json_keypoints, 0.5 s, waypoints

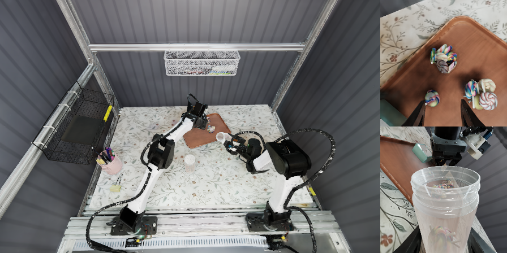R 420 -172 80, 81 55 -21, 51 -47 72, 54. L 559 -34 60, 53 -32 -78, -49 -87 3, 42. Camera -123 55 876, 63 -1 -78, -2 -100 0
{"right": {"points": [323.5, -238.1, 105.6, 401.3, -154.6, 53.2, 439.2, -189.1, 106.7]}, "left": {"points": [495.2, 4.6, 153.6, 543.9, -61.1, 60.6, 573.9, -7.1, 58.7]}}

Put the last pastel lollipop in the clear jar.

{"right": {"points": [323.6, -238.2, 105.6, 405.1, -158.0, 58.4, 435.7, -186.0, 101.7]}, "left": {"points": [497.9, 7.5, 138.6, 548.5, -54.2, 43.8, 577.2, 0.9, 43.6]}}
